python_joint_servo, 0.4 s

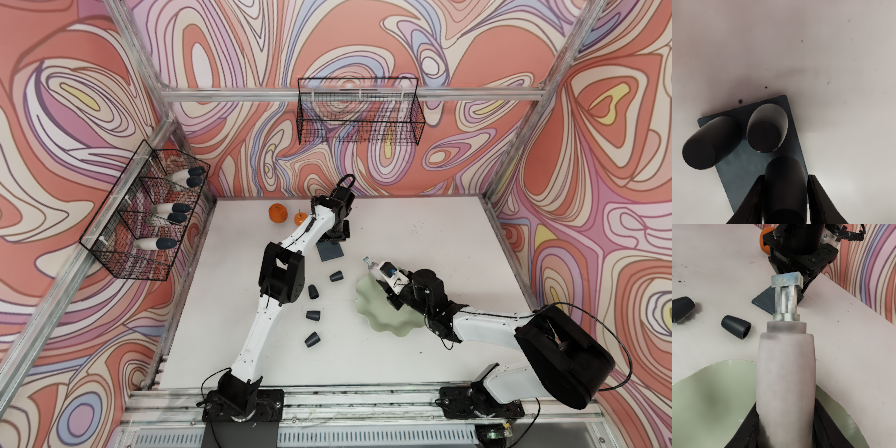R joints 35 83 25 32 -2 -18, 311 -78 107, 71 55 -44, 68 -68 26, 33. L joints -27 148 138 -65 -7 -28, 506 67 49, 28 -1 -96, 4 -100 2, 31. Camera -119 65 896, 63 0 -78, -1 -100 -1
right.servo_j([0.614, 1.441, 0.432, 0.561, -0.043, -0.315])
right.gripper.move(0.033)
left.servo_j([-0.474, 2.575, 2.412, -1.136, -0.126, -0.497])
left.gripper.move(0.031)

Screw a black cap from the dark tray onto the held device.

right.servo_j([0.467, 1.630, 0.715, 0.379, -0.587, -0.849])
right.gripper.move(0.000)
left.servo_j([-0.507, 1.929, 1.660, -0.664, -0.096, -1.023])
left.gripper.move(0.000)
